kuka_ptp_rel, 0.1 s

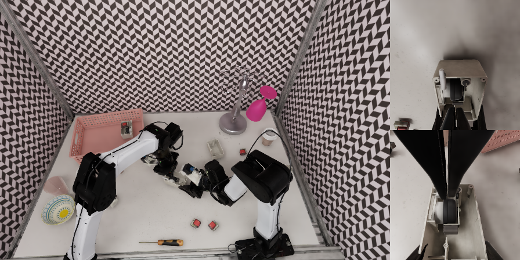R joints 31 105 23 52 -27 -15, 286 -48 30, 43 78 -46, 88 -48 0, 56. L joints -42 125 106 -69 9 -102, 307 0 72, -8 -14 -99, 87 -49 0, 0. Camera -147 -36 874, 64 -9 -76, -14 -99 0

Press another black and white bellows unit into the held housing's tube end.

R: GRIP(15.2)
L: PTP_REL {A1 -0.02, A2 -0.08, A3 -0.03, A4 0.03, A5 0.00, A6 -0.01}
